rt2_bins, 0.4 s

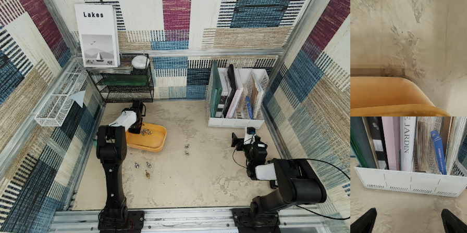R 377 -316 110, 97 -2 -22, -1 -100 3, 89. L 486 301 26, 26 22 -94, 96 -14 23, 4. Camera -106 52 891, 62 0 -78, -2 -100 -1

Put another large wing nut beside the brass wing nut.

0 128 128 128 128 128 128 0 125 129 155 128 130 127 255
